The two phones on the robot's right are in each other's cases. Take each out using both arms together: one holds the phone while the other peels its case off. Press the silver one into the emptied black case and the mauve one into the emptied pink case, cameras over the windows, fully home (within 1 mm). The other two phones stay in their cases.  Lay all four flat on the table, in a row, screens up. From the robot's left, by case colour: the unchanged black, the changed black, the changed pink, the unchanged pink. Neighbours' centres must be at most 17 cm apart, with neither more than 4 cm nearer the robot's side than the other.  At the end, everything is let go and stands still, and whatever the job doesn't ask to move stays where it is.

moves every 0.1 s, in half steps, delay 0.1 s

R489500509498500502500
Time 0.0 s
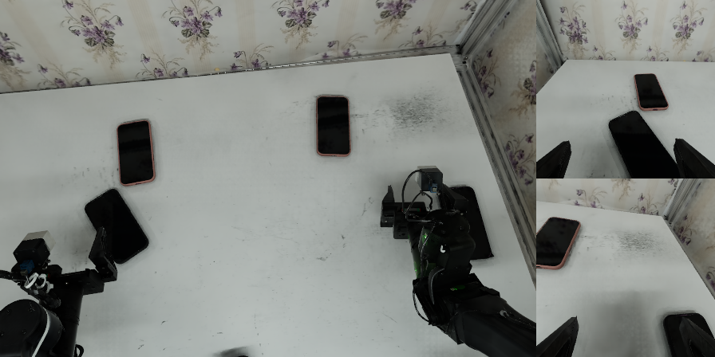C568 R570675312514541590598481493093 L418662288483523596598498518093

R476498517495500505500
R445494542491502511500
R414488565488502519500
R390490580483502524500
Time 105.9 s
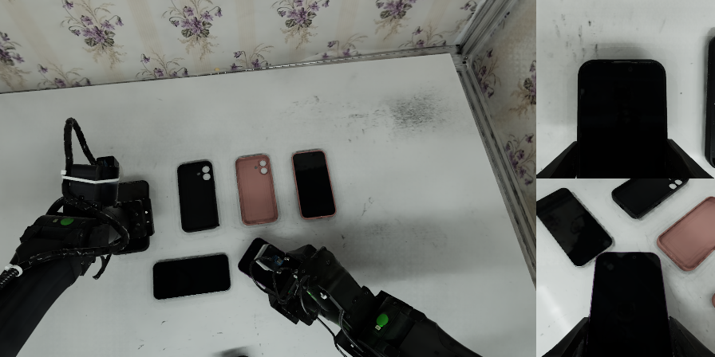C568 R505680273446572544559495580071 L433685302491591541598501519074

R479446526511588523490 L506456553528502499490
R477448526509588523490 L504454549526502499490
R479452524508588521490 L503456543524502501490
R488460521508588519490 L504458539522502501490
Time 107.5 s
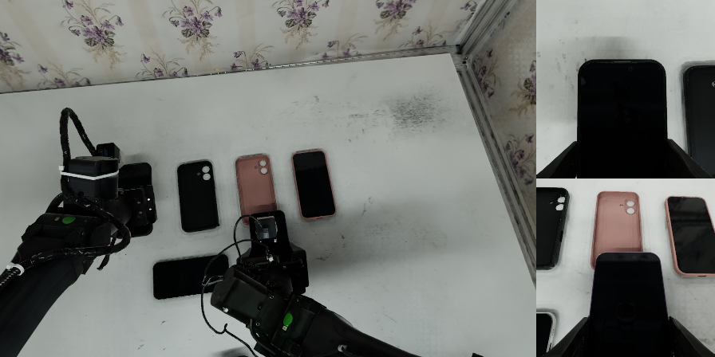C568 R500683284497567574599494510071 L434681309492585553599498517074

R475472521509500513490 L500504496
R476474519509500513490 L500504496
R476474519509500513490 L500504496
R478478516507500511490 L500504496
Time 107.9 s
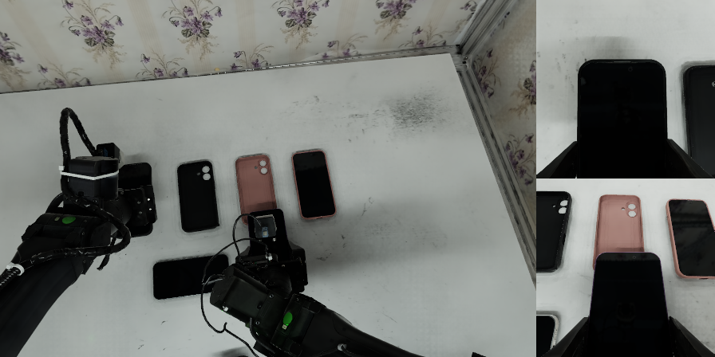C568 R499682285495567575599495510071 L434681309492585553599498517074

R485484510505500507490 L500504496
R493492505 L500504496
L500504496
L498504496
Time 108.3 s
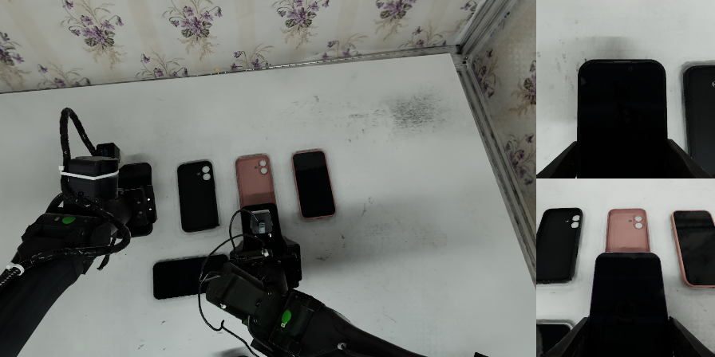C568 R496680287492564576599499511071 L434681309492585553599498517074

L498504498
L498504498
L500504496
L500504496
L500504496
L500504498
L500504498
L498504498
L498504498
L500504498
L500504498
L500504498
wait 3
R501502510 L500508498
R498502520 L500514498
R492502549 L500530500
R483498575 L500542504
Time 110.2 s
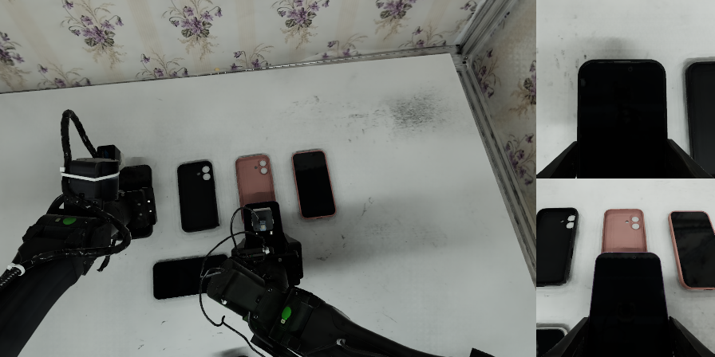C568 R497681289495564576600497509071 L434682308492585551599499517074

R477496596499494506490 L501552508
R470498603499492508490 L503558512
R465500597497488508490 L503554512
R460504588497486508490 L501544512
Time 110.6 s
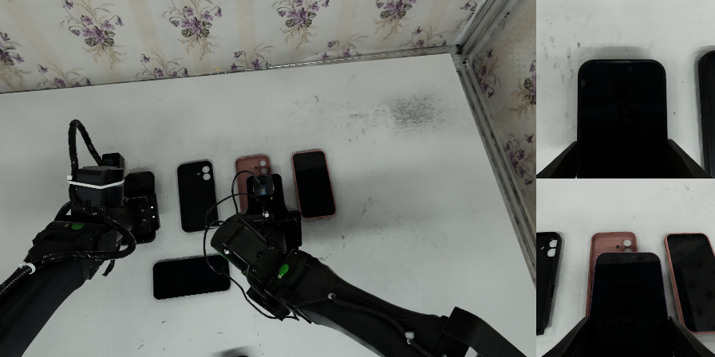C568 R498682305498564577600496506071 L434688307492586551599499517074

R460512564497486508490 L500530514
R464520546499488506490 L500522514
R469524525499488506490 L501516512
R472522513499490508490 L501512510
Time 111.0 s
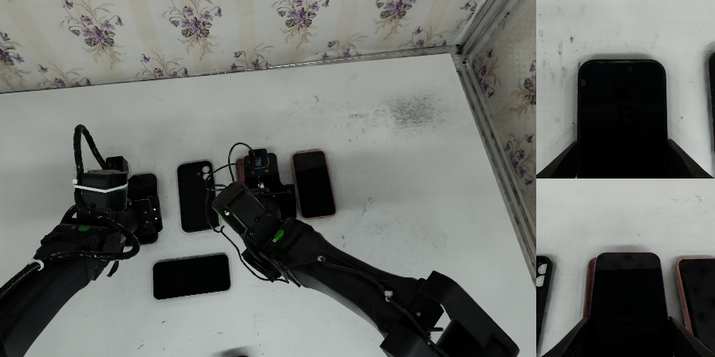C568 R496685316497565576600495507071 L434691308492585552599499517074

R475510509501492510490 L501510506500500502519
R475500507503492512490 L501506506500500502519
R477494505503494510490 L499500506500498502515
R477494503501494510490 L500496504
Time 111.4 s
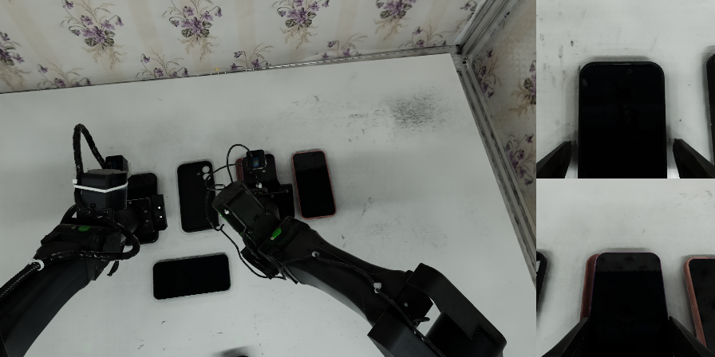C568 R495688317496565576599495509071 L434691308493585553599498517092

R480498502499494508490 L500476504
R482498502499494508490 L500456504
R482498502499494508490 L500428504
R482496502501494508490 L498410502
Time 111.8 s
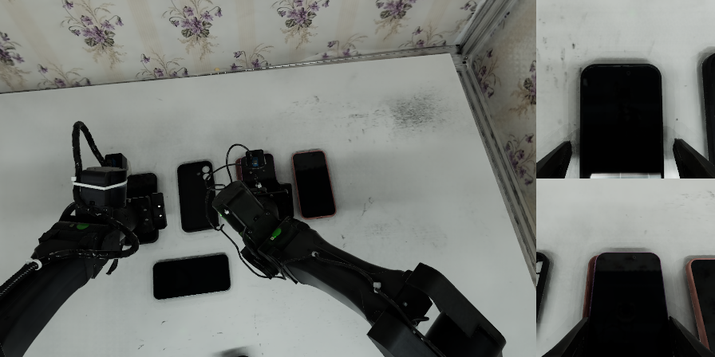C568 R494688317495565576599496510071 L434688309493585552599498517092

R486494502501496506490 L498416498
R492496501 L497432492
R496498502 L497462488492498501500
L498482486490498501500
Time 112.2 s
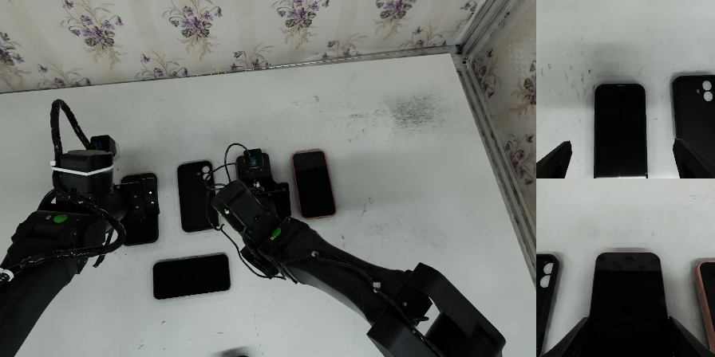C568 R492688317492565576599499512071 L435674311493583556599498516092

L497492488492498501500
L497494492494498501500
L498490498
L498490500
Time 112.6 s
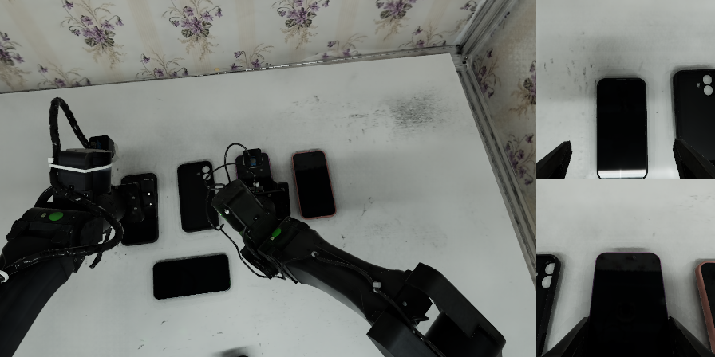C568 R492687317492565576599499512071 L434673309492585552599499516092

L498488502
L498490502
L498490502
L498492502
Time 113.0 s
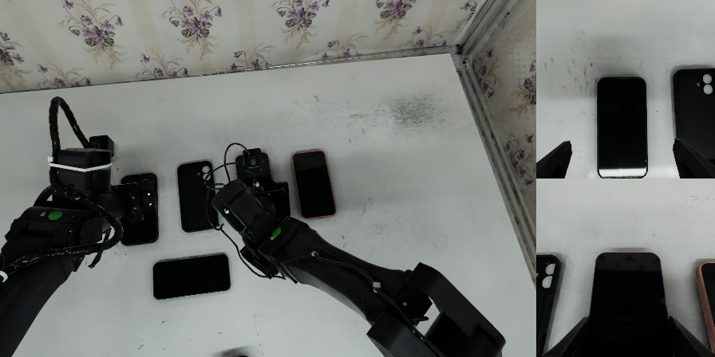C568 R492687317492565576599499512071 L434673309492585552599499516092

L498496500
hold
hold
hold
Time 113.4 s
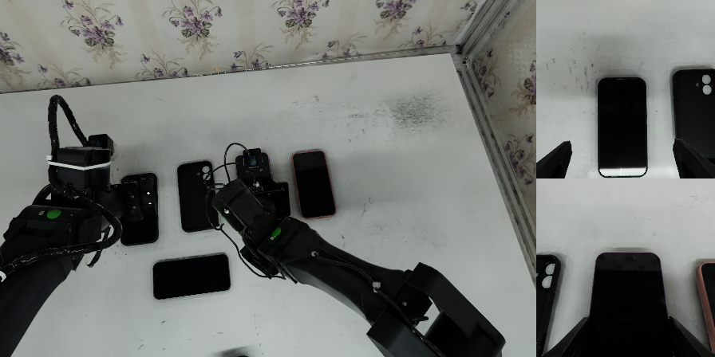C568 R492687317492565576599499512071 L434672309492585552599499517092

hold
R502502500 L489494493502502500500
R502504500 L480492484504504500500
R502508500 L451484458506510501500
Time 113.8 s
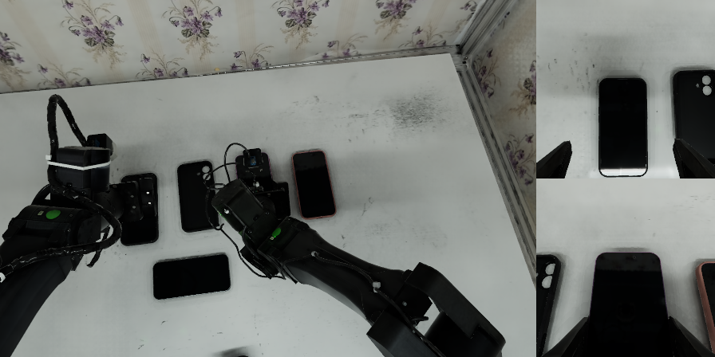C568 R492687317492565576599499512071 L434671309492585553599499517092

R500514500 L423486433506514501500
R500516500 L401486414508520503500
R502516498 L400480410510528503500
R502510498 L411482415510534501500
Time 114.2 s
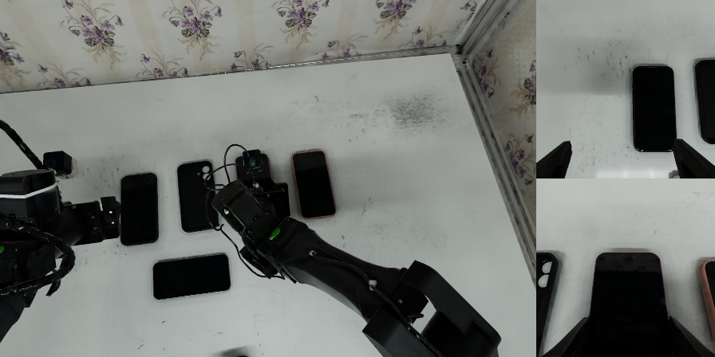C568 R492689318492565575599499512071 L419666297490582556599500517092

R502506498 L422484423510536501500
R504508496500500500522 L454498442506534501500
R504508496498500500522 L483512456500532498500
R507510495498500500516 L509522477496526496500
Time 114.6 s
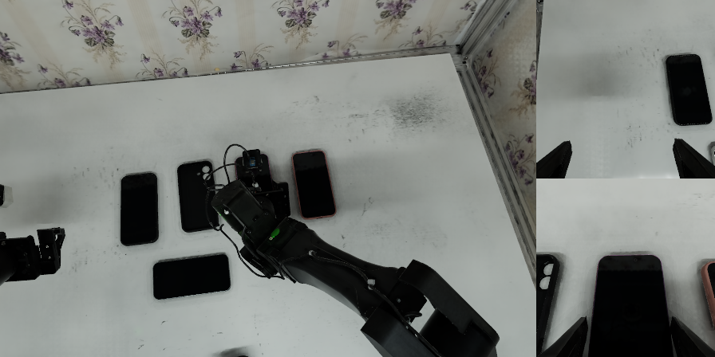C568 R491689318491564576599500512084 L402659286491577563599503510092

R509514493 L520528486495522493500
R509512491 L519528490495516493500
R509508491496500496500 L515526490495512493500
R509498491496500496500 L513526491497508494500
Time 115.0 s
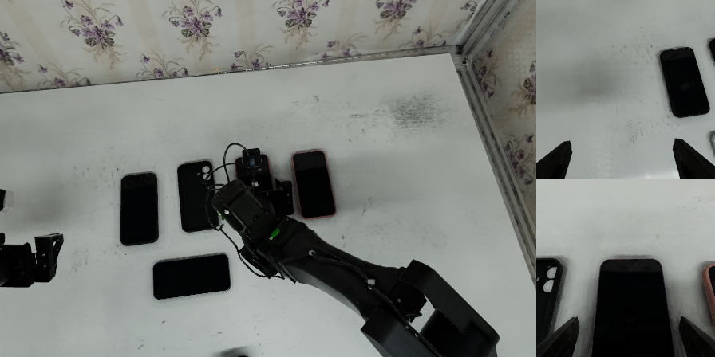C568 R491688319490563577599501512092 L403659285496577564600504502092

R509486491 L511526491497506494500
R509474491495500495500 L509522493497506494500
R509460491 L504510500
R506448485492500499500 L502504504
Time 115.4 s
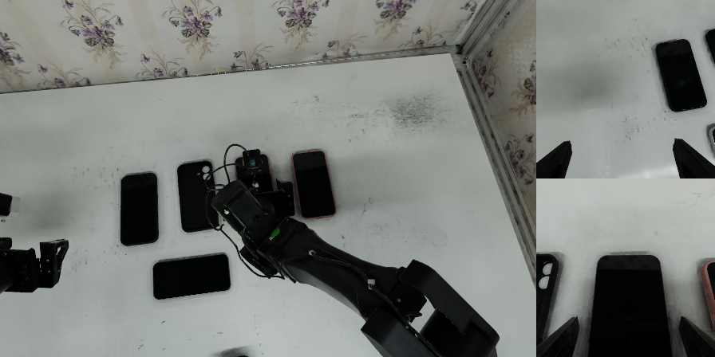C568 R492689318492565575599499512092 L404661283499578562600501500092

R502438480490500501500 L502504502
R501438472486500502500 L500506502
R502450464480500502500 L498506502
R502466462480500502500 L498504502
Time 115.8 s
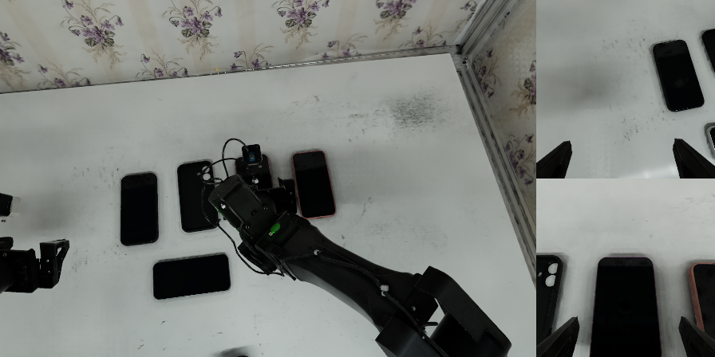C568 R493684316493568573599497512092 L405661283501578563600500499092

R502476466484500502500
R501482474488500503500
R498480480492498503500
R496474485495498505500
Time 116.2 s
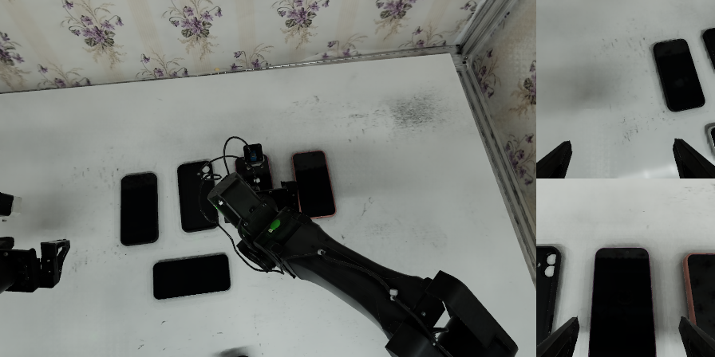C568 R494683314495573568599496511092 L405662283501578562600500499092

R493472487497498506500
R491470489497500506500
R493472493499500506500
R495482495
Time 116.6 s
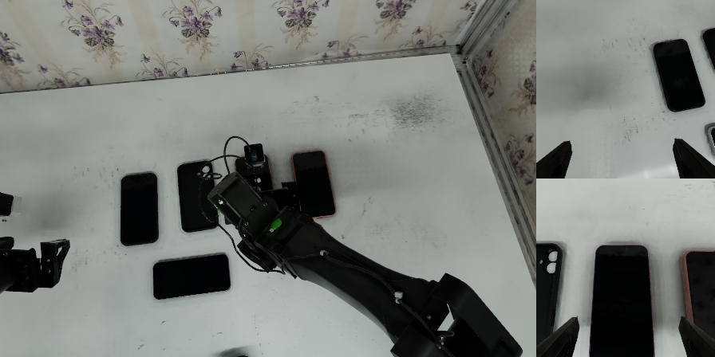C568 R494681313494574567599497511092 L405662283501578562600500499092

R499496494
R499504494
R500508496
R500508496
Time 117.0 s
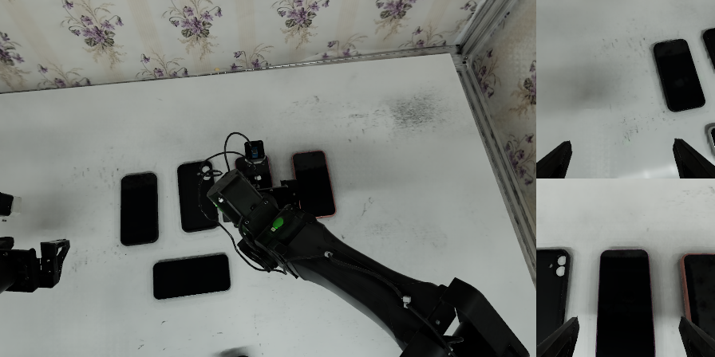C568 R494679313493573568599499511092 L405662283501578562600500499092

R498506498
R498506498
R500506498
R500506500
R502506500
R502506500
R502506500
R502506500
R502506500
R502506500
R502504500
hold
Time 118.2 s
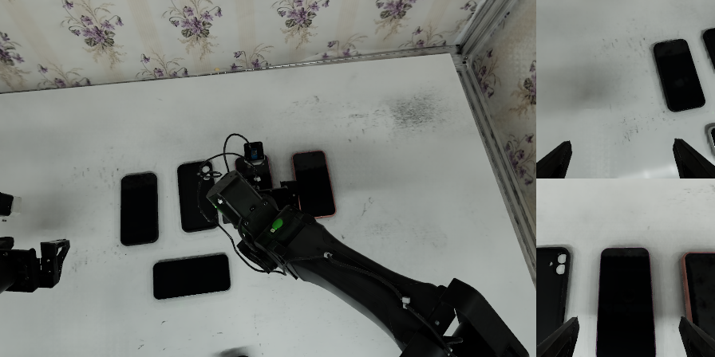C568 R494679312493574567599499511092 L405662283501578562600500499092

hold
hold
R500502502500500500460
R500502500500500500460
R500506504500500500460
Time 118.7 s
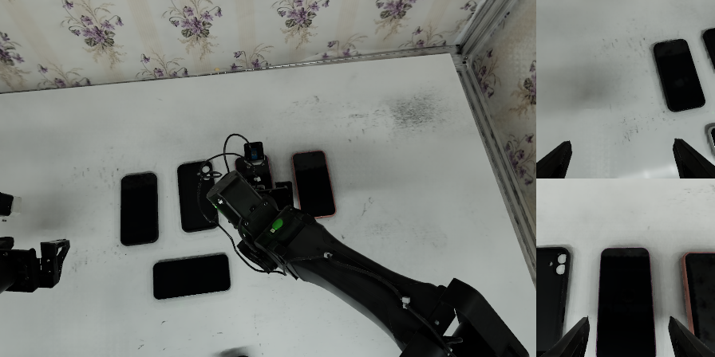C568 R493679312493574567599499511062 L405662283501578562600500499092

R499512508500500500479
R498520516500500500489
R499530524
R497540526
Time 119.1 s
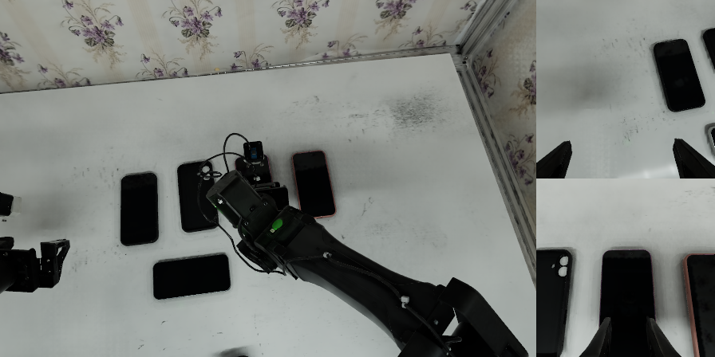C568 R493680313492573568599500511032 L405662283501578562600500499092

R497542528
R497538526
R495534522
R496542514
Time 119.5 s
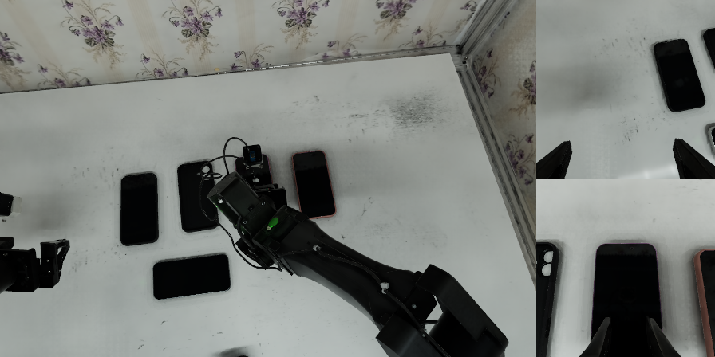C568 R493687314493574567599499511032 L404662283501578562600500499092

R499552506
R504548500
R504554496
R509566491493498493500
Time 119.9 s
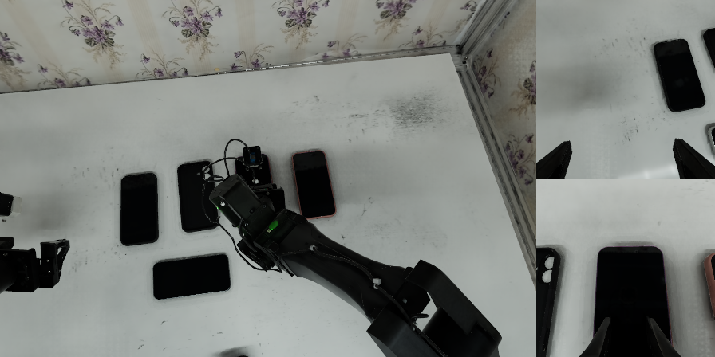C568 R491689316491571570599502511032 L404662283501578562600500499092

R512574487491498493500
R516580482489498491500
R516582480485498488500
R519580478485498488500
